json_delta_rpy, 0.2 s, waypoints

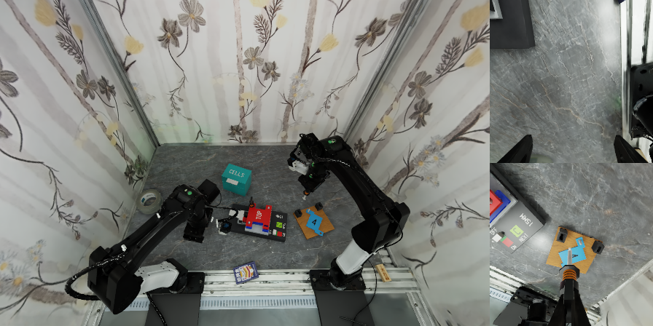R 286 -209 238, 6 -5 -100, 63 -77 7, 7. L 153 211 159, -1 2 -100, -98 21 1, 80. Camera -130 52 908, 63 -1 -78, -2 -100 0

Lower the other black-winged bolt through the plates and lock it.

{"right": {"position": {"x": -23.9, "y": 32.7, "z": 16.2}, "rotation": {"roll": 2.2, "pitch": -2.2, "yaw": 8.5}, "grip": 0.00}, "left": {"position": {"x": -0.2, "y": 0.1, "z": -0.2}}}
